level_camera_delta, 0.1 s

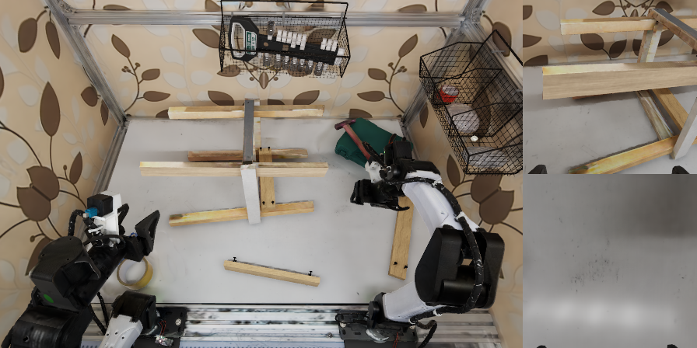R 304 769 415, -18 95 24, 98 19 -4, 64. L -257 559 271, 26 28 92, 97 -7 -25, 67. Camera 873, 0 83 55, 100 0 0

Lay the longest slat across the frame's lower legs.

R549499444530508489501 L500500500500500500501
